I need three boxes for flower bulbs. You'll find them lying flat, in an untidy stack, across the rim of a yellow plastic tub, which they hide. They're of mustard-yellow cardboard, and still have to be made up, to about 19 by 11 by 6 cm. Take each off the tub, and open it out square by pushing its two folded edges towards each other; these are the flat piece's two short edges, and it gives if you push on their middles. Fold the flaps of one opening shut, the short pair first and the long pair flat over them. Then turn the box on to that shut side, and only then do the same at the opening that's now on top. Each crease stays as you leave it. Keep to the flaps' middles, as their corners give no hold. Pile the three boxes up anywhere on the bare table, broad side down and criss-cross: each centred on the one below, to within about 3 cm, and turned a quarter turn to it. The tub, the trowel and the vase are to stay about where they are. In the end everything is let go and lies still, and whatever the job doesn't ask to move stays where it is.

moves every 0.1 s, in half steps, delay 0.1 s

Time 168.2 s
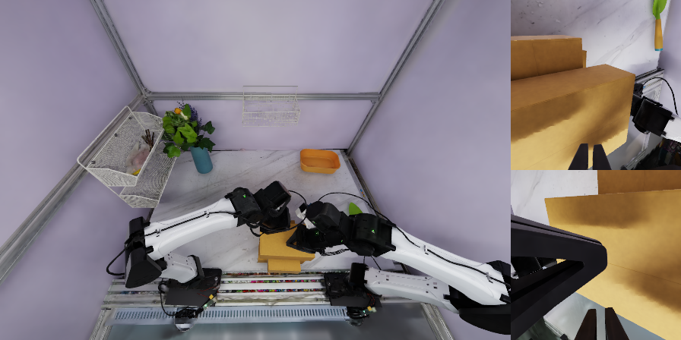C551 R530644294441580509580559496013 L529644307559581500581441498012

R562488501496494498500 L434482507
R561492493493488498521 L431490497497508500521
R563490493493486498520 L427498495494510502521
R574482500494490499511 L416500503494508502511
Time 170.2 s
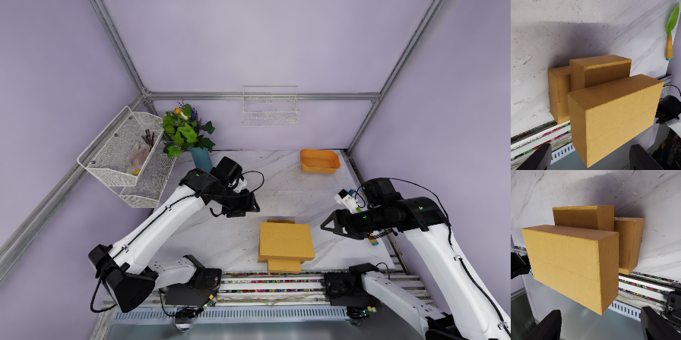C551 R563638303443581511582557498060 L498638318557582501582443499059

R491490489493498508500 L502492486498504494500
R493490491494498505500 L501494489
R493494495 L500496490
R496498498 L499498496
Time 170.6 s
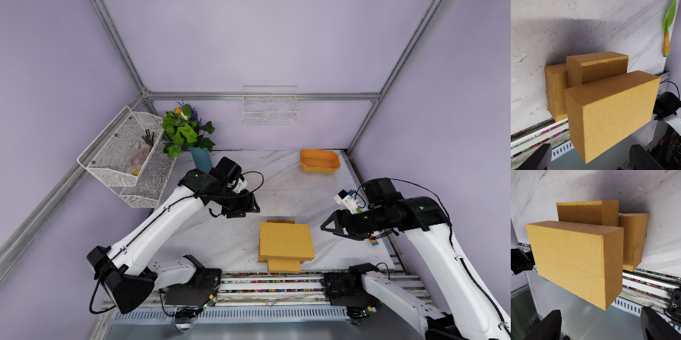C551 R562637302441580509580559498060 L498637317559581499581441498059

hold
hold
L500504500
L500504500
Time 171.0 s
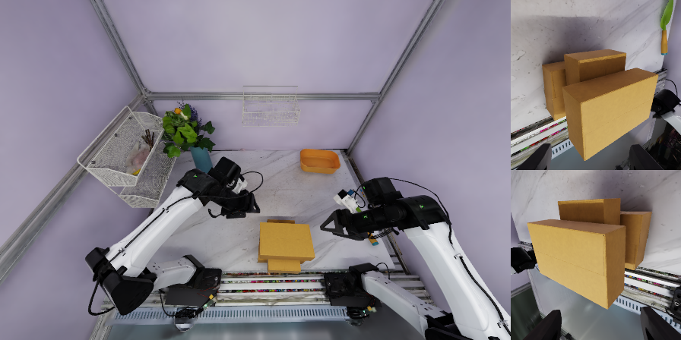C551 R562636302440580508580560497060 L498636317560580499580440497059

L500504500
L500504500
L500504500
L500504500
L500504500
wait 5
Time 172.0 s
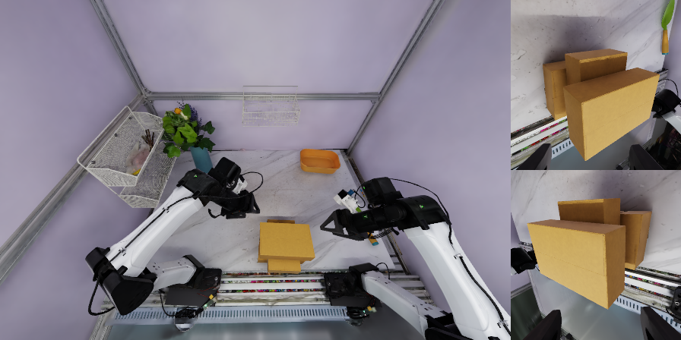C551 R562636302440580508580560497060 L498637316560580499580440498059

hold
hold
hold
hold
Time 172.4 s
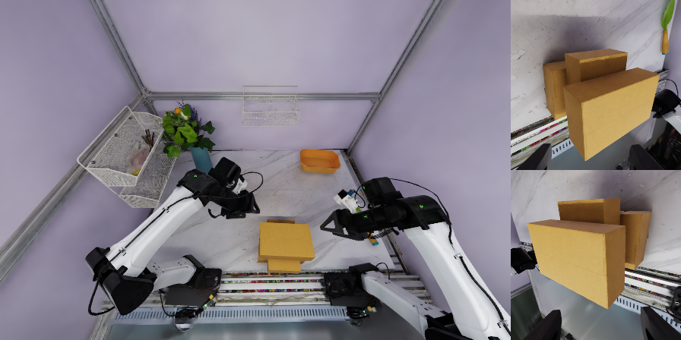C551 R562636302440580508580560497060 L498637316560580499580440498059

hold
hold
hold
hold
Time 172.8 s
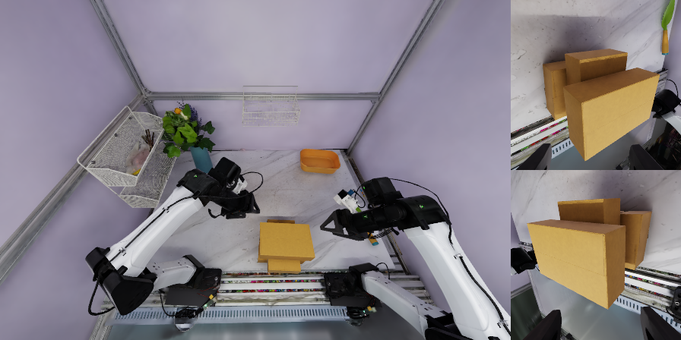C551 R562636302440580508580560497060 L498637316560580499580440498059

done
